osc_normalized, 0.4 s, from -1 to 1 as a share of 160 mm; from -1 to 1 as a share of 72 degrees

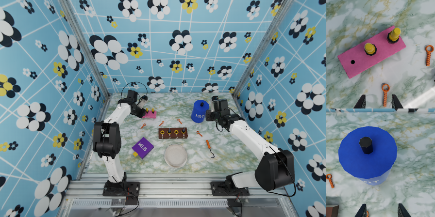R 397 -235 188, 71 1 -70, 1 -100 0, 37. L 453 216 119, 40 -26 -88, -54 -84 1, 31. Camera -116 65 884, 62 0 -78, 0 -100 -1

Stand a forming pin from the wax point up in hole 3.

[0.000, 0.000, 0.000, 0.000, 0.000, 0.000, 0.20, 0.105, -0.043, -0.036, 0.000, -0.004, 0.000, 0.31]
